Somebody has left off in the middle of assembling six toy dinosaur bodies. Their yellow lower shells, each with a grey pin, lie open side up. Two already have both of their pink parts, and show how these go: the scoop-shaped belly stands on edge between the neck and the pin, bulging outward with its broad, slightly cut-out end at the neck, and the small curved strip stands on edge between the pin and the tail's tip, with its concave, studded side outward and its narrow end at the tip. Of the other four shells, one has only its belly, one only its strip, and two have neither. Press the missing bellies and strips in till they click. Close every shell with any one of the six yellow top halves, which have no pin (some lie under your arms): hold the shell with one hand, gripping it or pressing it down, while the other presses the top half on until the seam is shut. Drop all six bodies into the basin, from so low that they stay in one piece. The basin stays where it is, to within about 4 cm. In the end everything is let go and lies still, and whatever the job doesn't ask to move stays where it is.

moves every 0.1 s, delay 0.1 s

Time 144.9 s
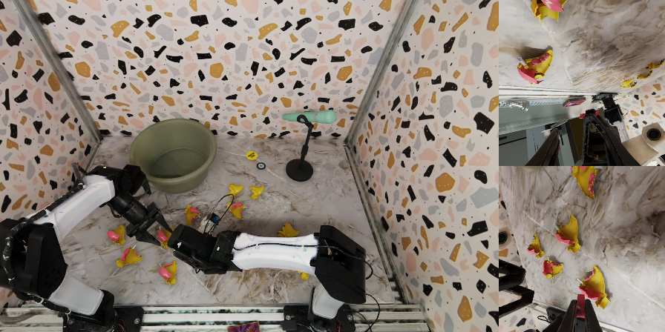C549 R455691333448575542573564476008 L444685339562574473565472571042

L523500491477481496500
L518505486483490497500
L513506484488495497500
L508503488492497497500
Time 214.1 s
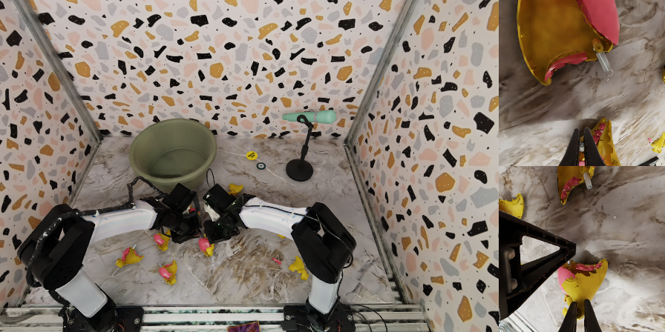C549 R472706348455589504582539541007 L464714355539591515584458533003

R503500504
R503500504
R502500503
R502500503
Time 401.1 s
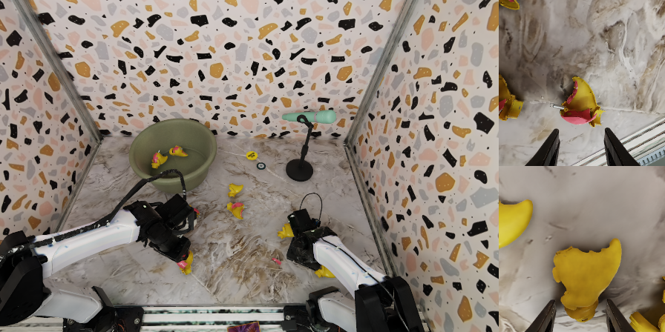C549 R549718337509597523591502458048 L451703332520598505590483459033

L500500506492452463500
L501498508492453460500
L501496509492455458500
L498498508492459459500
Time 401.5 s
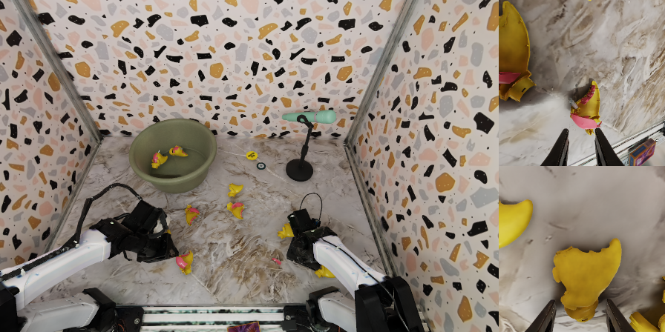C549 R549718337509597523591502458048 L446706334545588515588454509024

L495500507493463461500
L497500505496472469500
L499500503498481476500
L505495504500491484500
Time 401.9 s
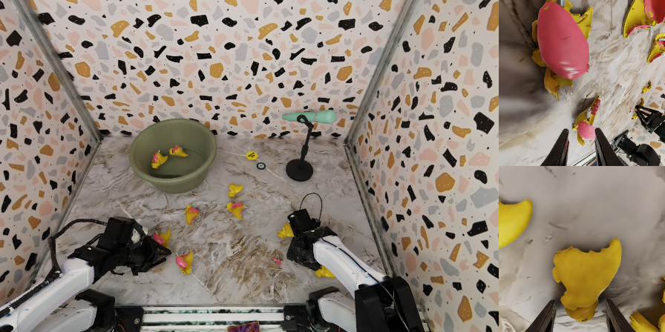C549 R549718337509597523591502458048 L441709335559575530562434543024

L506494504501496489500
L507494502502500492500
L506495501502501494500
L505497500502501495500
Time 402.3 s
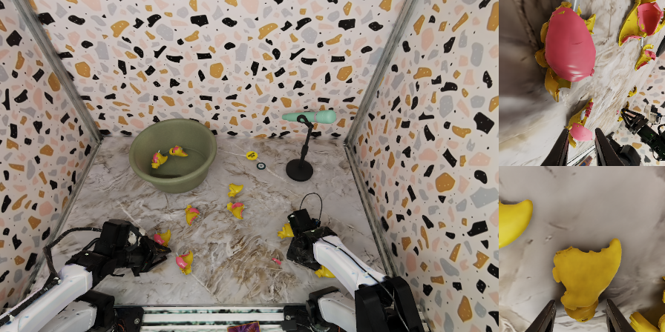C549 R549718337509597523591502458048 L441708336563569535551429549024

L504498499502501495500
L503499499502501496500
L502498500501501497500
L502498501
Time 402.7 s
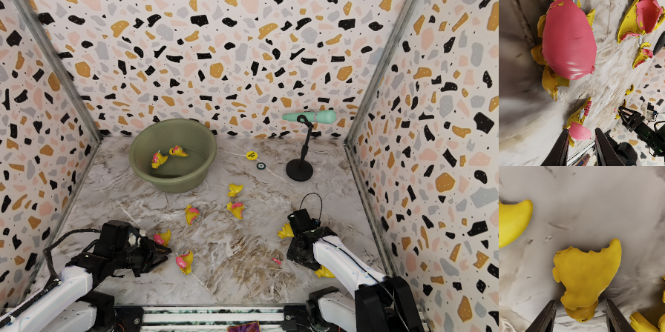C549 R549718337509597523591502458048 L442708336566567535548427549024

hold
hold
hold
hold
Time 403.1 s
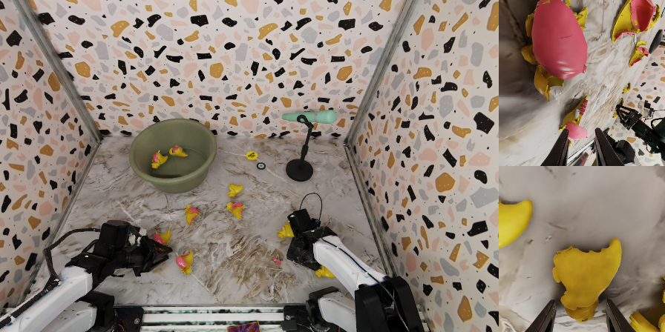C549 R549718337509597523591502458048 L442707336567565536547426547024

hold
L497502506504499505500
L495502514509497510500
L497504517512498513500
L500506518513499515500
L502507516511499513500
L502508514509498511500
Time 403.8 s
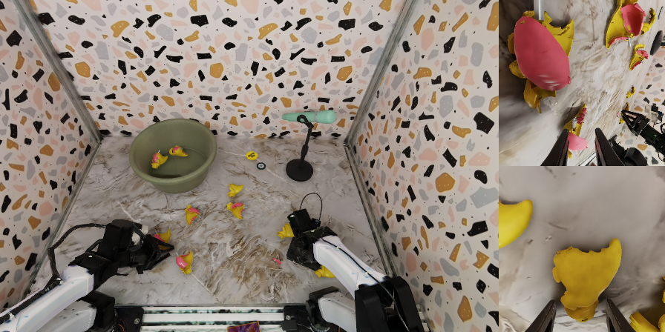C549 R549718337509597523591502458048 L443708339562568540554426540024

L502507512507497507500
L503508510505497505500
L503508507503497504500
L504507506503497503500
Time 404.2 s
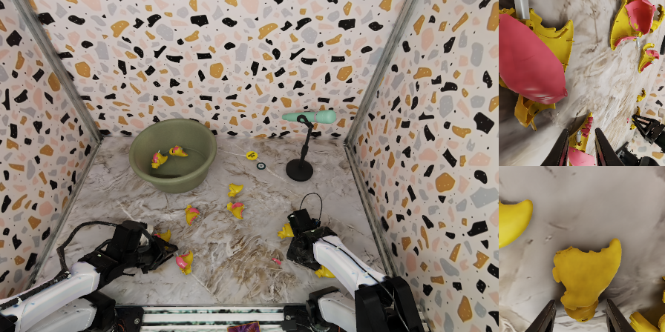C549 R549718337509597523591502458048 L445711340558571541560429538024

L502506505502498502500
L501505504502498502500
L499503504502498502500
L499501504502498502500
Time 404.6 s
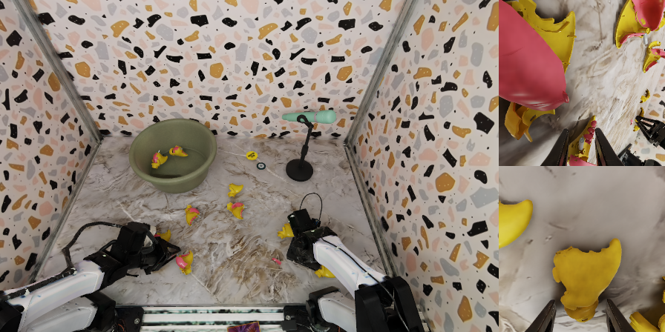C549 R549718337509597523591502458048 L447713340557571541561430537024

L498501504501498502500
L498501503501498502500
L498501503501498502500
L498500503502498502500
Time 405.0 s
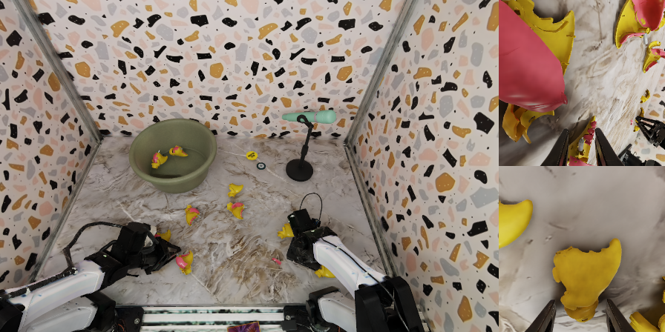C549 R549718337509597523591502458048 L447714340557571541561430537024

L498500503
L499500503
L499500502
hold
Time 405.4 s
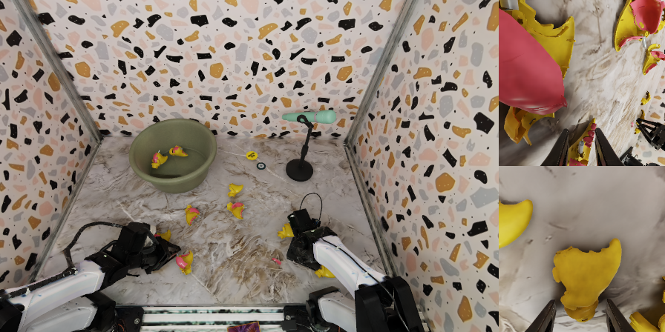C549 R549718337509597523591502458048 L446713341556571543561430537024

hold
hold
hold
R500500500500500500460 L500501499499500500476
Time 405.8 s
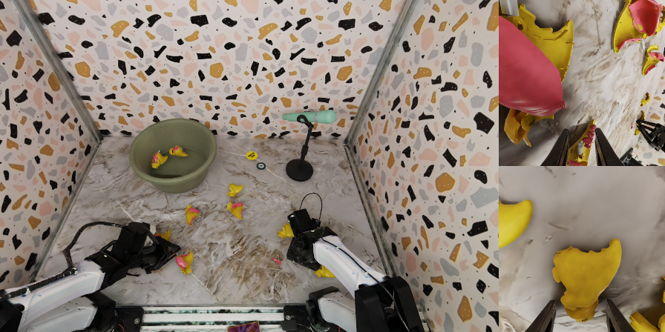C549 R549718337509597523591502458048 L446713341555571544561430537024

R500500500500500500460 L500501499499500500476
R500500500500500500470 L500501499499500500493
R500500500500500500470
R500500500500500500470
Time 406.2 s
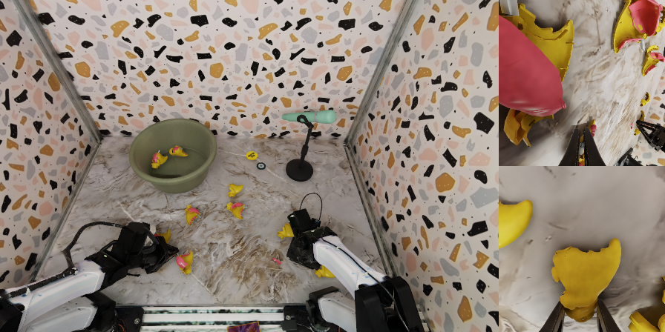C549 R549718337509597523591502458031 L446713341555571544561430537003

hold
R501497496498500500490 L498501496498500501498
R502495493496500499490 L496501493496500502498
R498487495497500501490 L500488499499500501498
R494480498499500503490 L503476505502500499498
R477473507502494508490 L519468517504503498498
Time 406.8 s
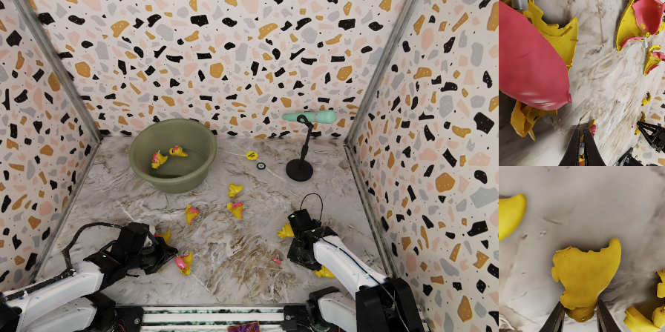C549 R550717336509597521591501458031 L446713340555572542561431538003

R460470513504489512490 L533464527505506497498
R437471515503480516490 L552472535503510498498
R422473514502474519490 L563482541501511499498
R413474514501471521490 L573488546503512498498
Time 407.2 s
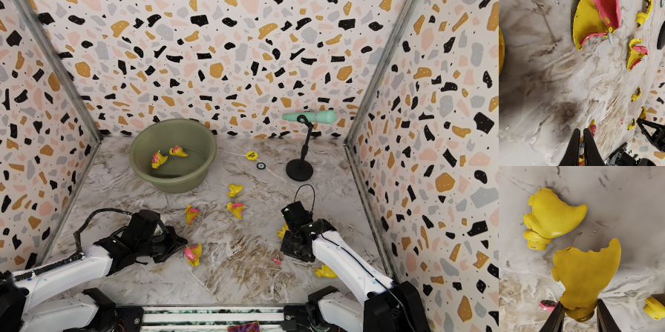C549 R538708340497597526595511471031 L457707346558573537565432534003

R410473516502470522490 L577487549505512496498
R414475519503472521490 L574490547507510495498
R418478521504474520490 L570495543507510495498
R436490517503481515490 L550503530505508496498
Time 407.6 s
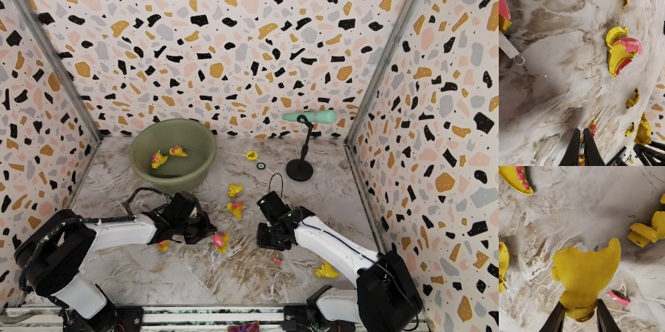C549 R517703344477595522597525494031 L477709358560574529569433528003

R450499514502486511490 L534508520504505497498
R467504508501491508490 L517507510503504497498
R476503506501494506490 L510504505502503497498
R481497505502495506490 L505501504502502499498
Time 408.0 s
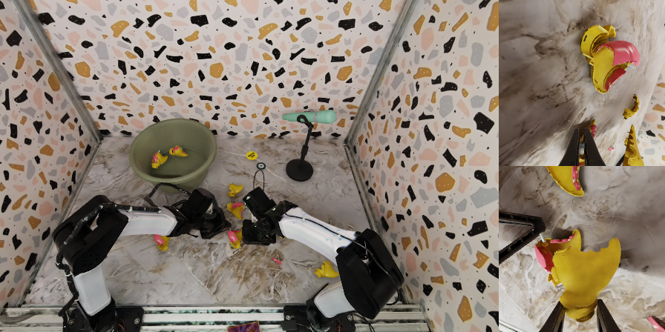C549 R503705348467593517594533506031 L489713364563572528569431523004

R484495503502495505490 L503501502
R486495502502496504490 L502501502
R487495502502496504490 L502501502
R488495502501496504490 L502501502
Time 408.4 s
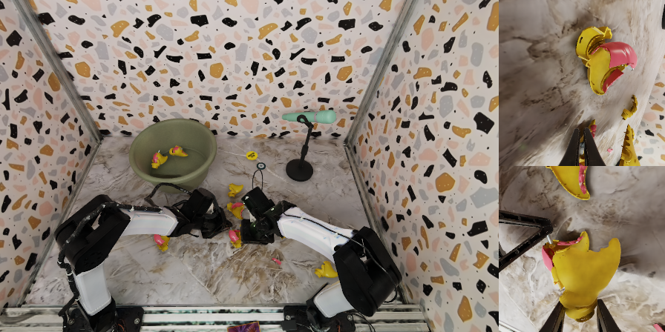C549 R502706348465592518594534507031 L490713365564571528568430522003

R489495502501496504490
R490496501501496503490
R492495502501497503490
R494496502
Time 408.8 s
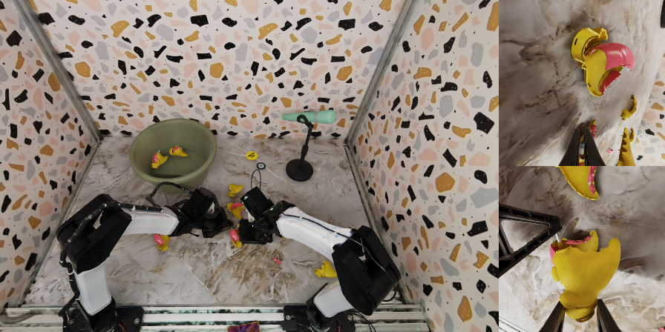C549 R500705348463591517593536510031 L491713365565571528568430520003

R497498502
hold
hold
hold
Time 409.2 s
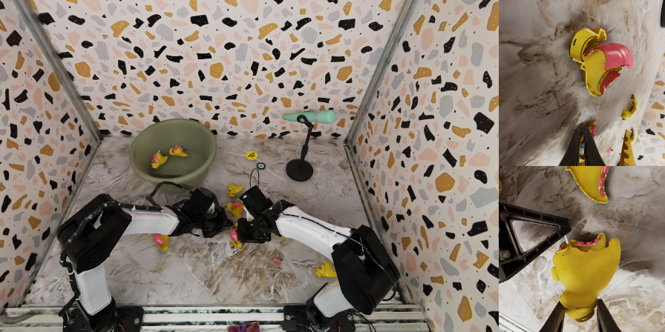C549 R499705349461591517592537511031 L491713365565571528569430520003

hold
R498500502501500503490
R494501503502500506490
R495506502502500506490
R499513498500500504490
R502515495
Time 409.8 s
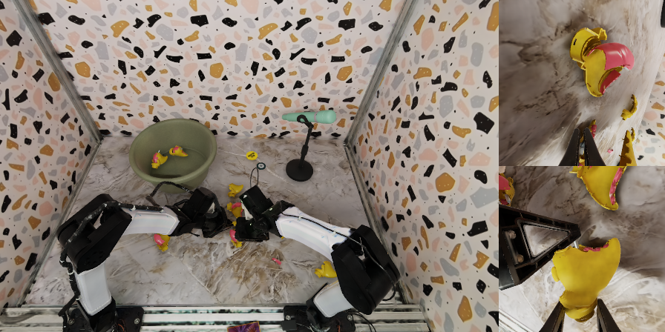C549 R496704350457588519590541513031 L491713365565571528569430520003

R503513496498500500490
R503510497
R504509497
R504507497
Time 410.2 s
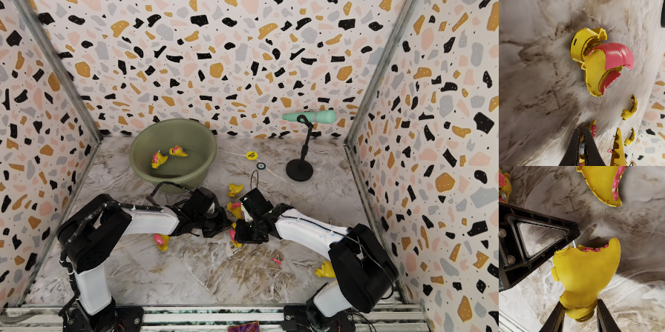C549 R496706349456588518590543513031 L491713365564571528569430520003

R505507496
R505508496
R505507496
R504506497
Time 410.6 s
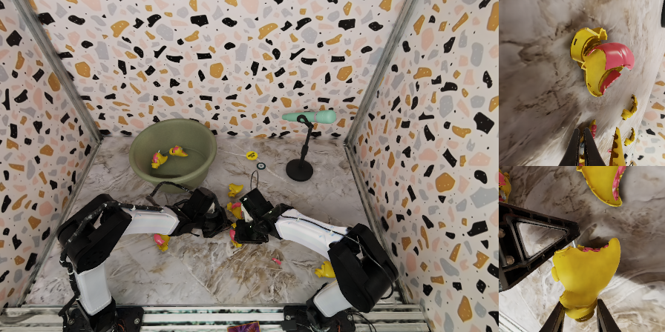C549 R496706349456588518589543513031 L491714365564571528569430520003

R503504498
R502502500
R502501500
hold
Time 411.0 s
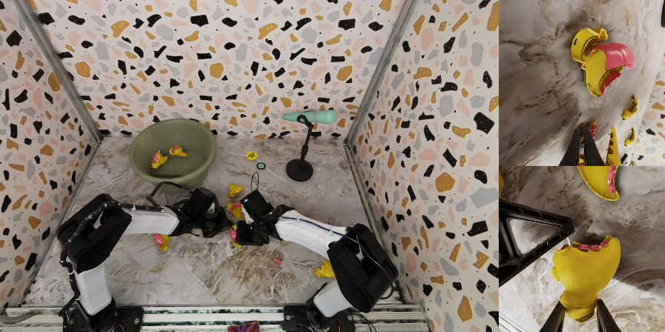C549 R497708348456588517590542513031 L491714365564571528569430520003

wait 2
R499502500
R498503500500499501490
R497505500499499500490
R495507500499498500490
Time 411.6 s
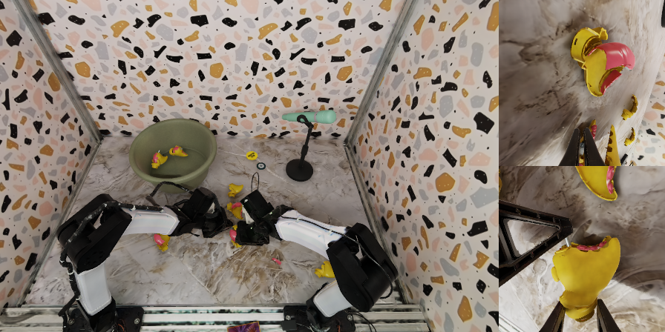C549 R497709348456588517590542512031 L491714365564571527569430520003

R494509501498498500490
R493509501
R495512498497498498490
R497512497497498497490
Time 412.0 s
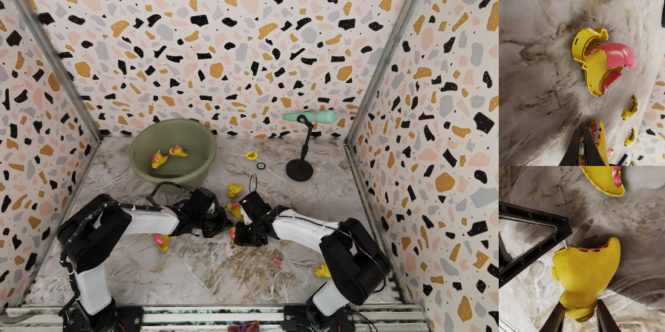C549 R495712348455588514589543513031 L491714365564571527569430520003

R498512497498498496490
R500511497498499496490
R500511497498499496490
R501510497498499496490
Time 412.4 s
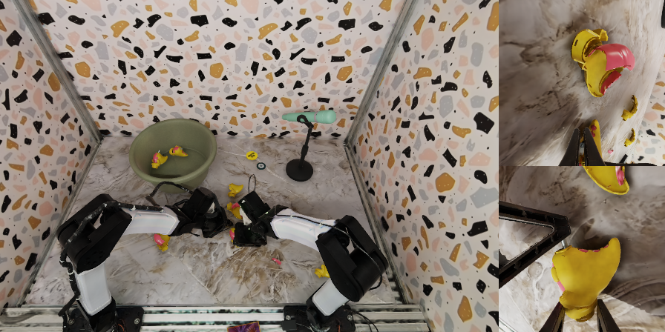C549 R495713348456589513589543513031 L490714365564571528569430520003

R501510496498499496490
R501510496498499496490
R501510496498499496490
R501510496498499496490
R501510496498499497490
R501510496498499497490
R501510496498499497490
R501510496498499496490
R501510496498499496490
R501510496498499497490
R501510496498500497490
R501510496498499497514
R501510496498499497511
R501510496498499497509
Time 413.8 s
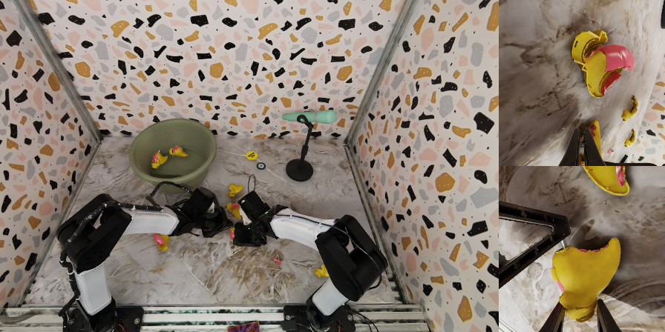C549 R495714348456589512590542513036 L490714365564571528569430520003

R500505497
R500501498
hold
R505498494499500497500
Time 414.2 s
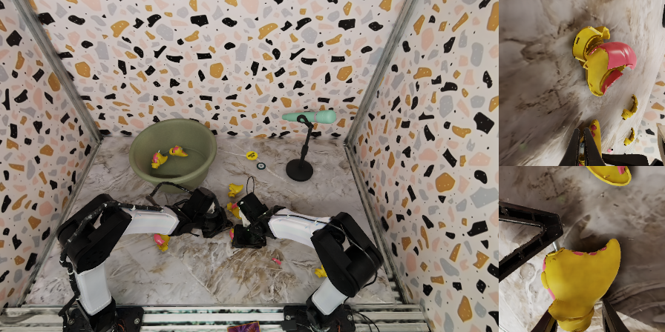C549 R495715348457590510590541513041 L490714365564572527569430521003

R509496489497500496500
R516488485498499496500 L497499499500500501498
R522480482499498496500 L495498497498500502498
R535468488504499496500 L493491497498500504498
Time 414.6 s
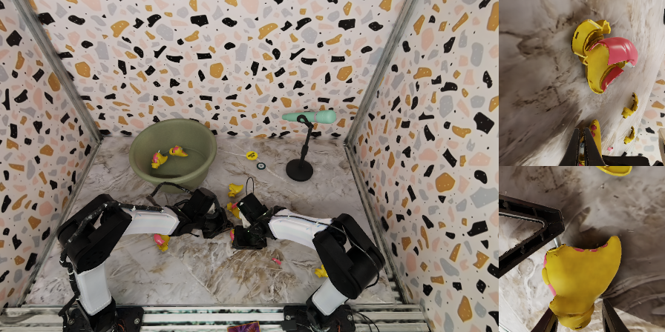C549 R496714346459590510591540514041 L491714364565572526569430521003

R545461496509499496500 L491484496498500505498
R560456510515502496500 L487467500499499506498
R570454519519504495500 L487451507501498506498
R578458525521505492500 L486427522506497504498
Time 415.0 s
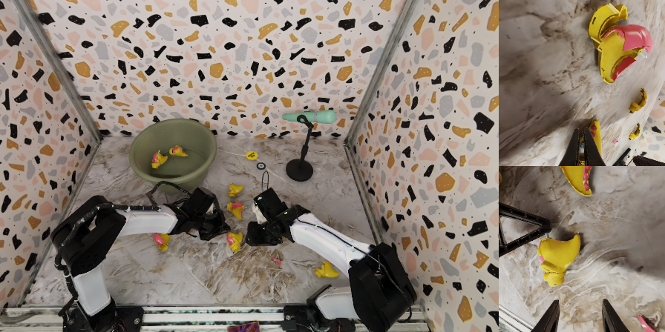C549 R509701347459589522591538517041 L487713360559578520574437525003

R581462527523506489500 L486407535510496501498
R583466529522506485500 L480400544513495501498
R583465530523507482500 L474403545513494503498
R581466529520508481500 L468413549513493506498
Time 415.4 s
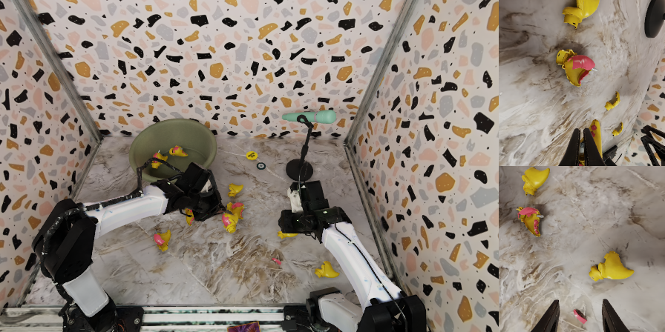C549 R536690357472584546596525512041 L484690370555579527575439524003

R578463529519509481500 L463420553514492507498
R560466525516507484500 L457436563515491509498
R544470521513505488500 L453455569514490512498
R524478516509502492500 L448479573512489515498
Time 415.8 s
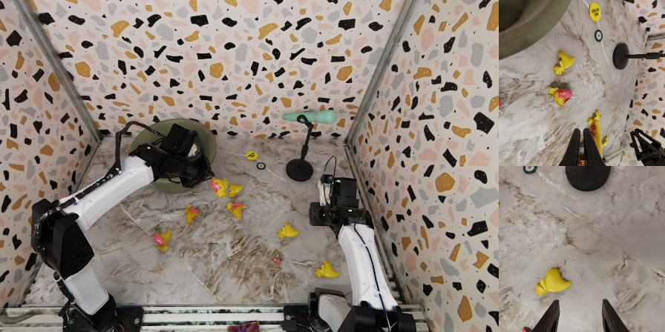C549 R559684363492581558600508502041 L473666388548578541577440524003

R513482512507501495500 L446490574512489516498
R508482510507501497500 L445498574512489516498
R506482510507501498500 L446500575512489516498
R505482510507501499500 L451499579515489513498
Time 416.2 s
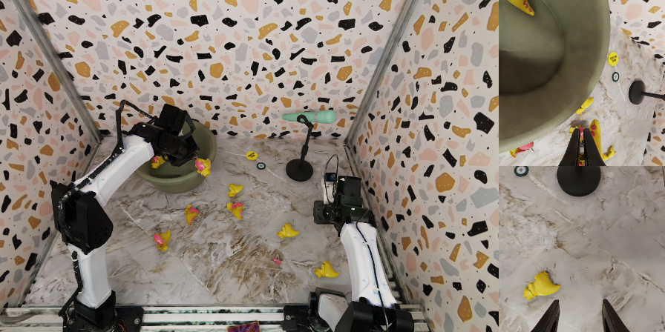C549 R562684364496580559600504503041 L457669410529582549582452531003

R505482510507501499500 L456497582517490511498
R505484508506501499500 L467510574516492508498
R503490505504501500500 L477522566515494505498
R501495502 L489537551512496503498
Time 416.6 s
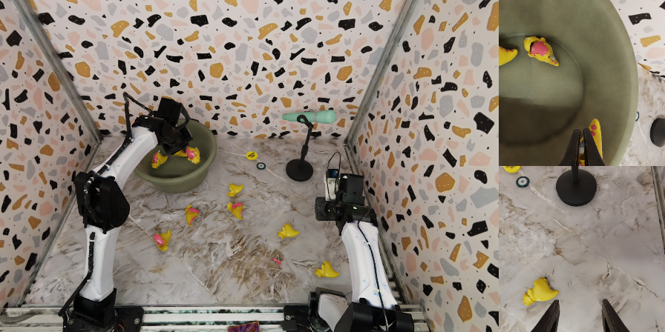C549 R563680366497578563600502502041 L446677429516582555585460535003

R499498500 L496543545511498501498
L499540538510498500498
L498533536511498500498
L497518533511498499498
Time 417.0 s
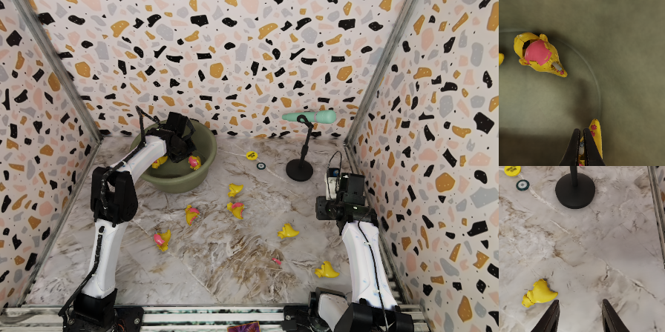C549 R564679366497577564600502502041 L444700437512584553586464537003

L496507531512498499498
L496496528512498499498
L495491525511497499498
L494489521510498499498
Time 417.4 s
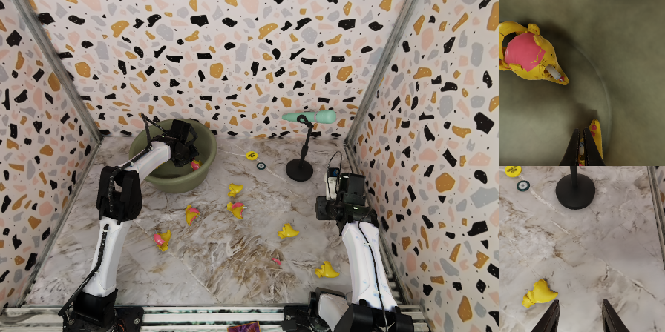C549 R564679366497577564600502502041 L445708440512583554586464536003

L494489519509498499498
L494489518508498500498
L494489517508498500498
L494489517508498500498
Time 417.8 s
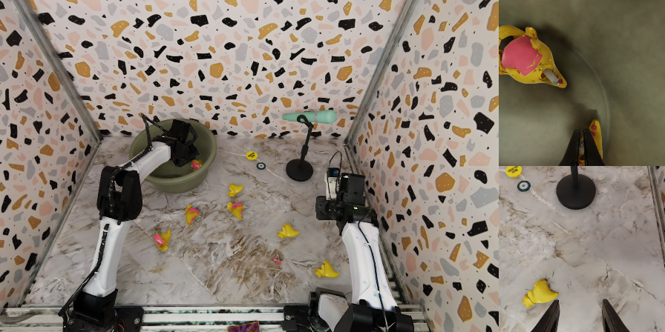C549 R564679366497577564600502502041 L445708441512583555586463536003

L494489517508497500498
L494489516508498500498
L495489513506498500498
L498490510505499499498
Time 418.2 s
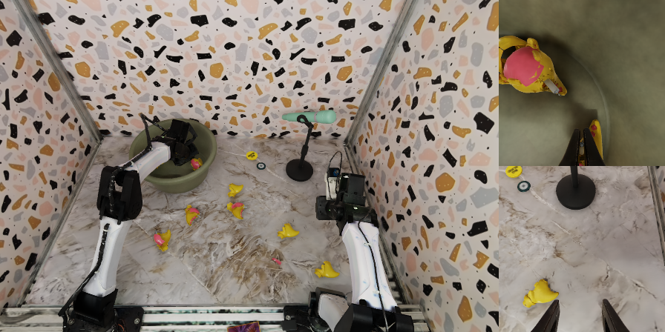C549 R564679366497577564600503502041 L444708443511581558585462536003

L501491506503499499498
L503492503
L503494501
L503497500
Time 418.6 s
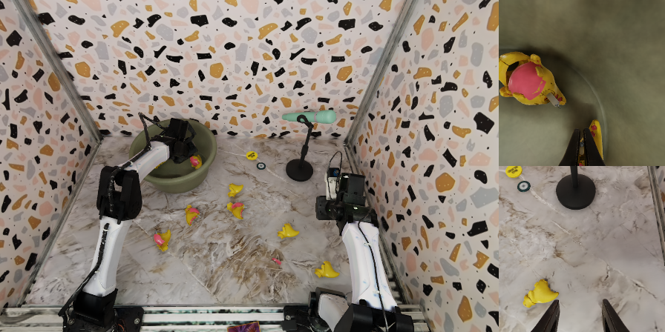C549 R564679366497577564600503502041 L443706446510579561585461536003

L503499499
L502499499
L502500498
L502501497
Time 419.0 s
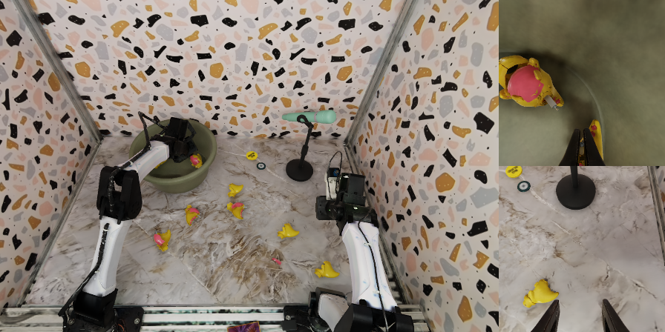C549 R564679366497577564600503502041 L443705446511578561585461535003

L502501497
L501501498
L500501498
L500501498
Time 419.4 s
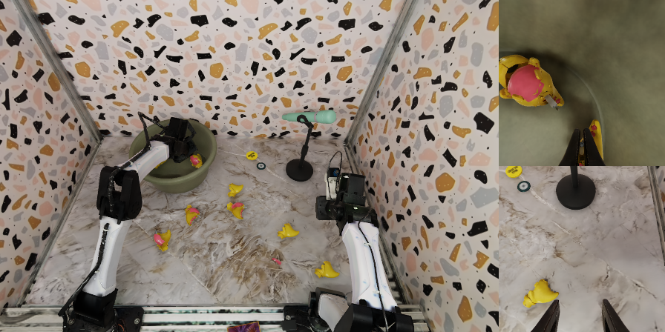C549 R564679366497577564600503502041 L443705446511578561585461536003

hold
hold
hold
L500500499500501500514
L501500499500501500512
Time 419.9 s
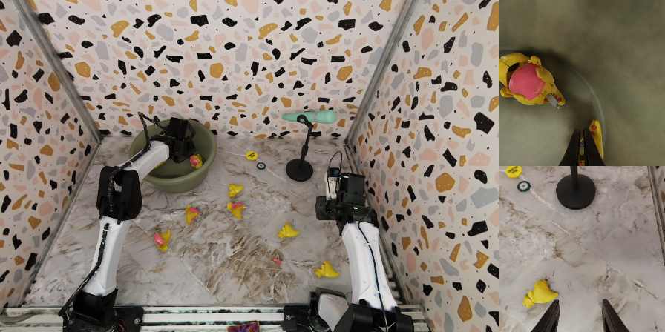C549 R564679366497577564600503502041 L443706446510579561585461536004

L501500500500501500509
hold
hold
hold
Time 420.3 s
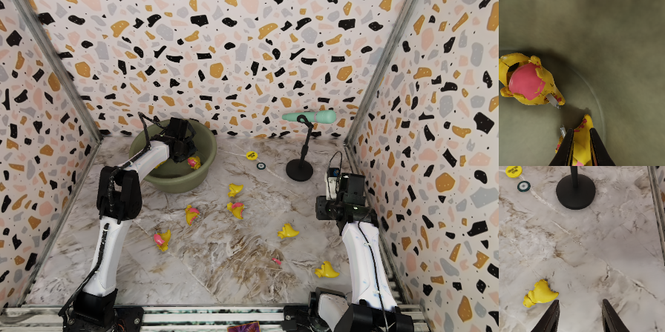C549 R564679366497577564600503502041 L443706446510579561585461536015

L500498496
L499495493498500501500
L497486487497500501500
L496472484
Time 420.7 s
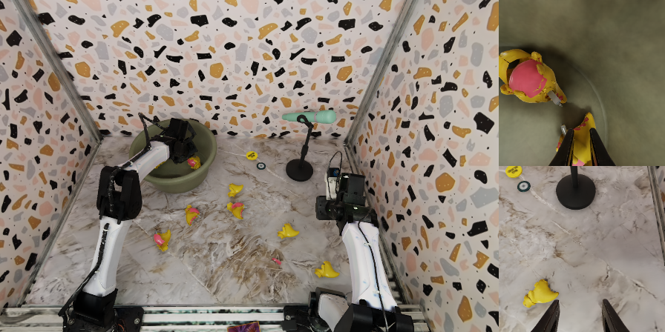C549 R564679366497577564600503502041 L443707445510580559585462537015

L494453479498500501500
L494435474499500501500
L493418471500501502500
L494407469501502502500
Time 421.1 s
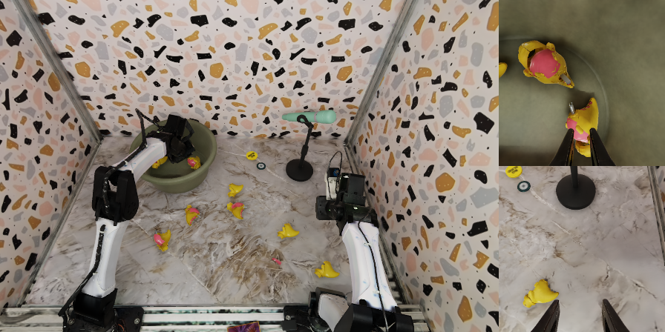C549 R564679366497577564600503502041 L441699439509583555585465539015

L503409462501506505535
L510420452499510508535
L524440439495516512519
L533456432493520515500
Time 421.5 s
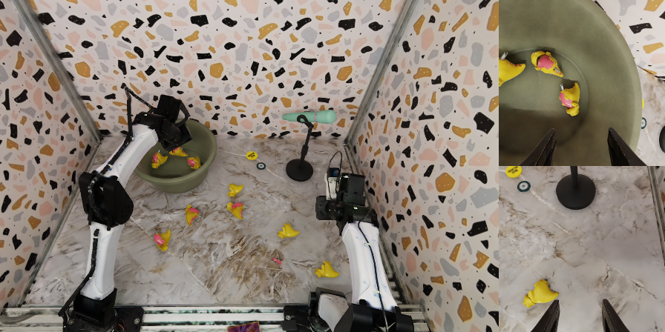C549 R564679366497577564600503502041 L445674430511582557589466531049

L541467434495522517500
L546471439498524516500
L547487450500523515500
L547501459502522514500
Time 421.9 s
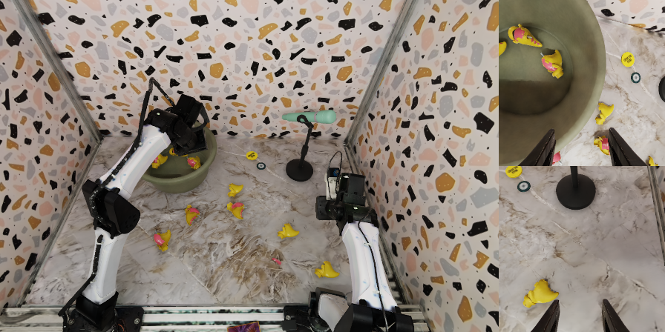C549 R564679366497577564600503502041 L463666411514586549597479508050

L541527472501519514500
L537546483501516513500
L532559497501513510500
L530565507502510508500
